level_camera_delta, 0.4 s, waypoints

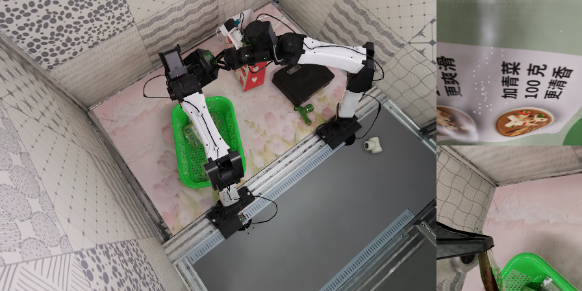R 0 702 529, -88 46 15, 44 62 65, 44. L -19 690 521, 52 40 75, -56 -50 66, 56. Camera 1033, 1 95 31, 100 -1 0

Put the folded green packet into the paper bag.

R487493502501500504501 L500500500501500500495
